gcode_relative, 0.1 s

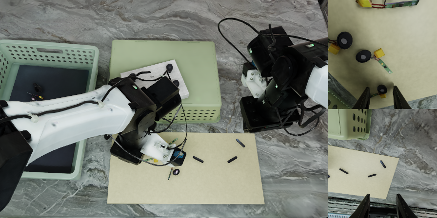R 249 -231 117, -1 0 -100, 16 -99 0, 39. L 229 32 23, 0 0 -100, -91 41 0, 33. Camera 4 9 712, 43 -6 -90, -3 -100 6

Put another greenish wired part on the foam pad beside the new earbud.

T2 G91 G1 X0.1 Y-0.1 Z-0.4 A0.0 B0.0 C0.0 S7.6
